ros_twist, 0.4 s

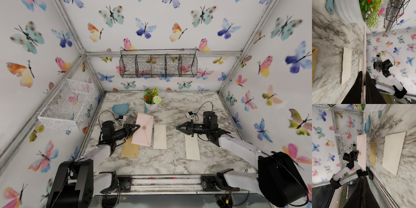R 266 -79 175, 20 94 -27, -5 -26 -96, 0. L 289 176 145, 52 -82 -24, -1 -28 96, 5. Camera -52 60 796, 63 0 -77, -1 -100 0

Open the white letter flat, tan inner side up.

right_twist: {linear: {x: -0.027, y: -0.113, z: -0.054}, angular: {x: -0.04, y: 0.00, z: 0.00}}
right_gripper: {position: 0.000}
left_twist: {linear: {x: -0.024, y: 0.101, z: -0.049}, angular: {x: 0.17, y: 0.00, z: 0.08}}
left_gripper: {position: 0.000}
